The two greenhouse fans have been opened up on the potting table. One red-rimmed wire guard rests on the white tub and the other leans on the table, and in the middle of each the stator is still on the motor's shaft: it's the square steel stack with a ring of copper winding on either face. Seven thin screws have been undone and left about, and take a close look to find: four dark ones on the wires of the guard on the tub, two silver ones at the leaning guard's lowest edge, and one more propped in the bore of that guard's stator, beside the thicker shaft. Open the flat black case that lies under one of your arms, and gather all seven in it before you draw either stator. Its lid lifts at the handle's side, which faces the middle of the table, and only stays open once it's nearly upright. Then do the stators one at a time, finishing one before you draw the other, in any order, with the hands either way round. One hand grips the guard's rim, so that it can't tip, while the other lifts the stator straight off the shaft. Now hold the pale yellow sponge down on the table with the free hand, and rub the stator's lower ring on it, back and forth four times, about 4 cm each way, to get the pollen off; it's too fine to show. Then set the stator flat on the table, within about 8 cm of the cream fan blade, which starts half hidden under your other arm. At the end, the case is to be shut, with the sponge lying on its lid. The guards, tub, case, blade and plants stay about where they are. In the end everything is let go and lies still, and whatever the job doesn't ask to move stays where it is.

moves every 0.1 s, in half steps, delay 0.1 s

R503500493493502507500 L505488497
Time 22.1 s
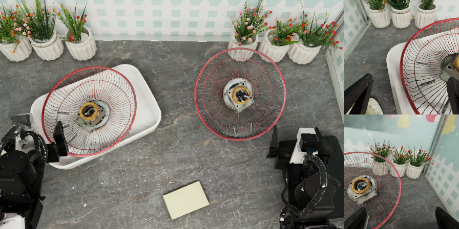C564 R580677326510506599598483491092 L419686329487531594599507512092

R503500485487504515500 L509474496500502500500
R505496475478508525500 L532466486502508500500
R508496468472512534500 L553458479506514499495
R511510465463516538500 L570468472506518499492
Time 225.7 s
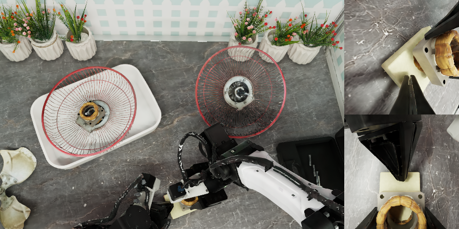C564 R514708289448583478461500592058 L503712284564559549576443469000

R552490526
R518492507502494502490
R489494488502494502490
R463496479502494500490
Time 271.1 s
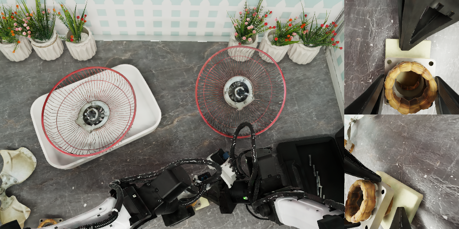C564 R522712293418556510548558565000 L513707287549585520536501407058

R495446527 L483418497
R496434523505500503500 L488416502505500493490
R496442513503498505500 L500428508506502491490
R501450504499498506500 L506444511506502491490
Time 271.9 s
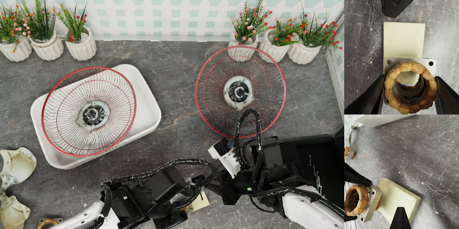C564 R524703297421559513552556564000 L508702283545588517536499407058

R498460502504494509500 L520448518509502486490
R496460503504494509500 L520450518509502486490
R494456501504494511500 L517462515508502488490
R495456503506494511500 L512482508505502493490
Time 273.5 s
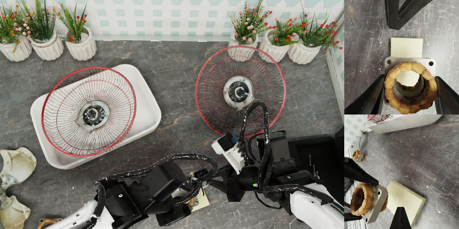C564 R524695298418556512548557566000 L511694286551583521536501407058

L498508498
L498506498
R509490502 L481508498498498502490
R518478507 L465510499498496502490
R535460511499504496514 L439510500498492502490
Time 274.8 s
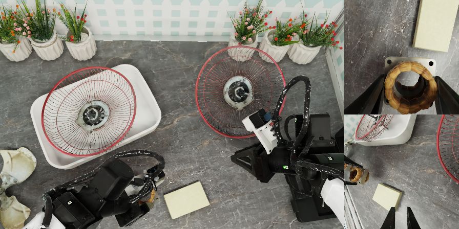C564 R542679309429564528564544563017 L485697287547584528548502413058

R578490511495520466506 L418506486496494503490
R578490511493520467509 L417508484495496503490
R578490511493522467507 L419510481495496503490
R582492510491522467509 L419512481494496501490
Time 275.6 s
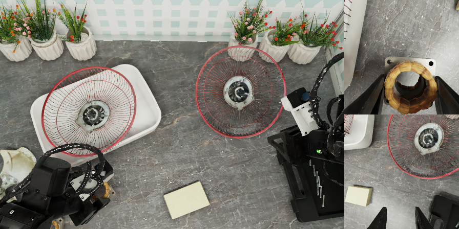C564 R564668317456578545586520548039 L457698290542583537561504421058

R583502506486522468507 L429514471490502500490
R584502504484524469509 L431516471489504498490
R584498504484524469506 L435516470489506496490
R586498503484524469509 L439516471489508494490
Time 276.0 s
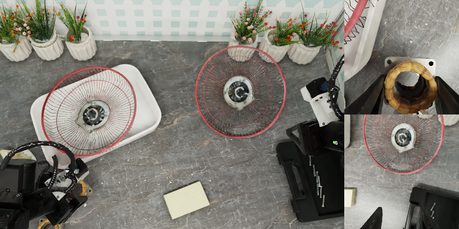C564 R576664320473583549592508538051 L442699290537584540566506425058

R586498503484524469507 L444516472489510494490
R587500499484524471509 L446514476488512492490
R587498499482524471506 L448506484490514490490
R589504499482520473507 L454504495494516489490
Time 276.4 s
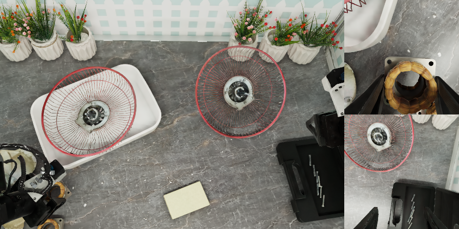C564 R588659323490586551596496527062 L428702290534586539569506428058

R590508501483518475505 L463508499496516489490
R589518499484514481505 L491522494495516487490
R589524499485512485500 L513534491495514485490
R588528501486508489500 L526532489495512483490
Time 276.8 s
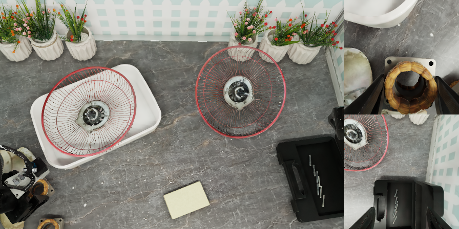C564 R602657325503587549597486518069 L418705292533586538567507426058

R584532504486504491500 L532534486494508481490
R570532504489500494500 L534526477492506481490
R558532505489498496500 L536516475490506480490
R533526504491498498500 L534508475490504480490
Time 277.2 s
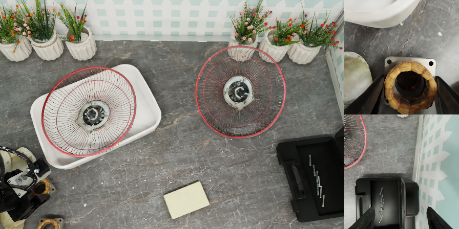C564 R615659325508588546597483515069 L417709293533586539565509425058

R515518505494498499500 L534506475490504480490
R504516501494498501500 L533506473488504480490
R502516502494498501500 L535506471488504480490
R502516502494500501500 L533508471486504482517
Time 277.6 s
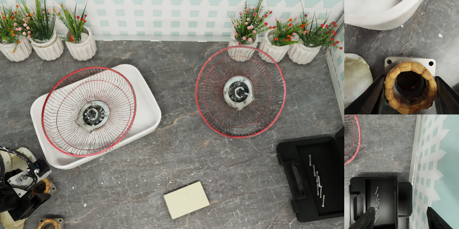C564 R617660326509588546597482516069 L418709294534585540565509424058

R504516501494500501500 L527506472487502484517
R504514501 L518508476488502490513
R502512500 L505514475485498499500
R502506498 L498516478486498503500
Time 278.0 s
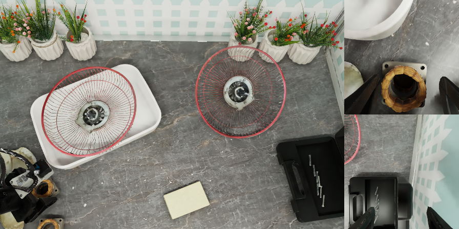C564 R617661326508589545597483517069 L422708293542582539564504423073

R501502496 L495514483491498504500
R501502496 L493500487493498505500
R501502496 L494484491493498505500
L494458491495498505500
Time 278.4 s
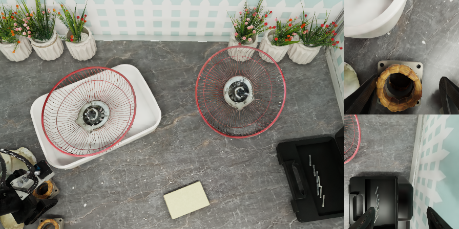C564 R617661326508589544597483517069 L422708292543582537564502423074

L495436493497498505500
L497422495
L497424495
L498446492
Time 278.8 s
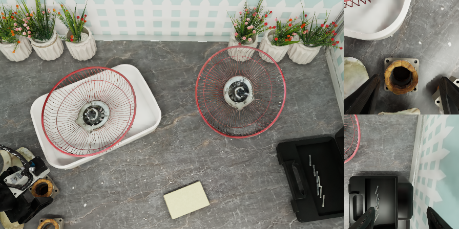C564 R618662326508590544597483517069 L421699292542583537564502423074

L498456492
L498460492
L497458496
L496458501
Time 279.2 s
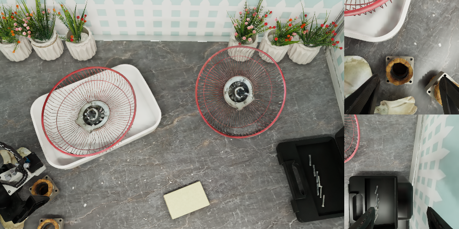C564 R618662326508590544597483517069 L422693291543583535564499423074

L496468501
L496472501
L496474501
L495470503
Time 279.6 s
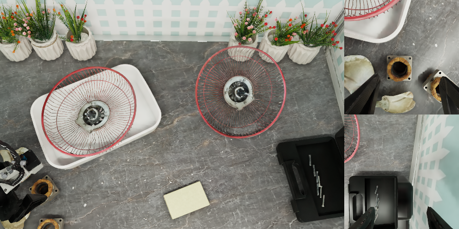C564 R618662326508590544597483517070 L422689290543584534564499423074

L495468503503500505500
L495470505503500505500
L495478503503500505500
L495486503503500505500
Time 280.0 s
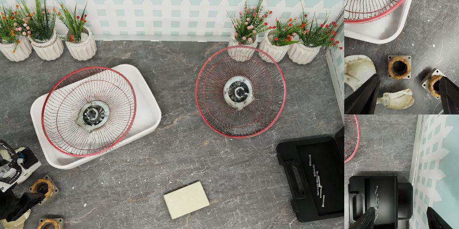C564 R618662326508590544597483517070 L422686290543584534564498423074

L495490503503500505500
L495490505505500505500
L493490505505500507500
L493490505505500507500
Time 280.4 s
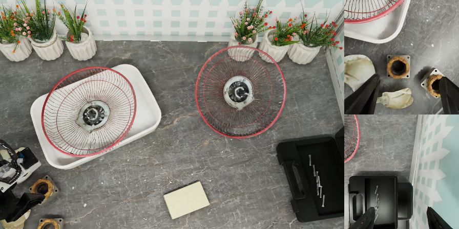C564 R618662326508590544597483517070 L422686290543584534564498423074

L493490505505500505500
L495490505505500503500
L497496505
L498498502
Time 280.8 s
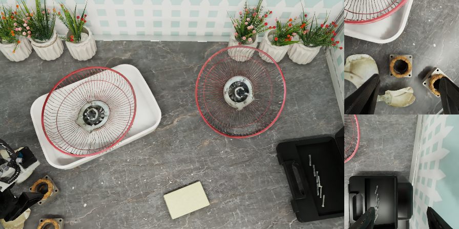C564 R618662326508590544597483517070 L421685291542584535564500423074

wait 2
R504510501498500502500
R511520502499500504500
R515534503499500506500
R516550507498500511500
R511554512500498508494
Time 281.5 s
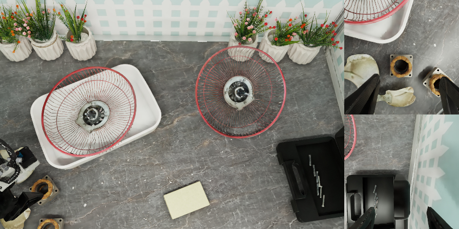C564 R620664325508590542598484515070 L421684291541584535564500423074

R507552515501498506494
R503542516505496503493
R503534516507496503500
R503520516507498503500
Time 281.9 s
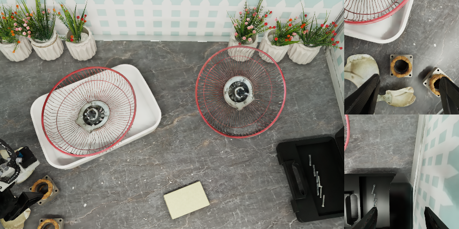C564 R621672324505591540598487516062 L421684291541584535564500423074

R501510514506498501500
R499502515
R496504511
R496504509
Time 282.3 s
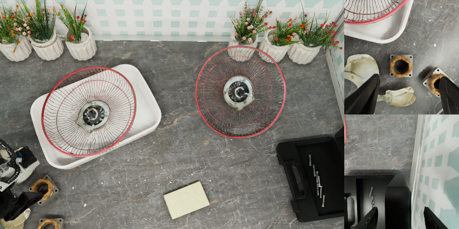C564 R622673325506591542598486515062 L421684291541584535564500423074

R495506507
R495504507501498504461
R495504505500498502461
R497502505500498502480
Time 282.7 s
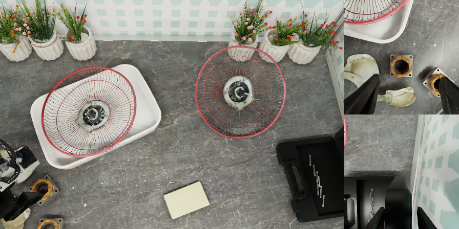C564 R622673326505590543598487516036 L421684291541584535564500423074

R498500502500500502495
R500500502500500502495
R500502502500500500495
R486502501502500491505
R473504497502500481500
R458508492505502464500
R445510490505504454500
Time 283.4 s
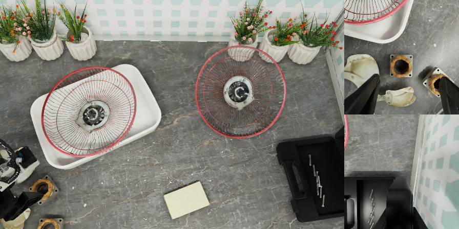C564 R620674326509589544597482516028 L421684291541584535564500423074

R442516487506506448500
R444520487506506448500
R448524484506510448500
R450528483506510448500
